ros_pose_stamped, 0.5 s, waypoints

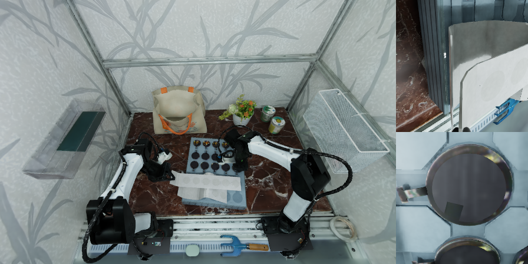R 263 -126 73, -1 -1 -100, 99 -12 -1, 44. L 183 199 149, -9 -62 -78, -9 -78 63, 0. Camera -106 65 881, 60 1 -80, -2 -100 -3
right_pose: {position: {x: 0.2625, y: -0.1260, z: 0.0731}, orientation: {x: 0.748, y: 0.664, z: -0.008, w: 0.001}}
right_gripper: {position: 0.0441}
left_pose: {position: {x: 0.1834, y: 0.1992, z: 0.1488}, orientation: {x: 0.942, y: -0.058, z: -0.027, w: 0.330}}
left_gripper: {position: 0.0005}

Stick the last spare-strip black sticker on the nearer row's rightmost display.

right_pose: {position: {x: 0.2634, y: -0.1225, z: 0.0825}, orientation: {x: 0.749, y: 0.663, z: -0.004, w: 0.000}}
right_gripper: {position: 0.0058}
left_pose: {position: {x: 0.1842, y: 0.2000, z: 0.1484}, orientation: {x: 0.941, y: -0.053, z: -0.026, w: 0.332}}
left_gripper: {position: 0.0000}
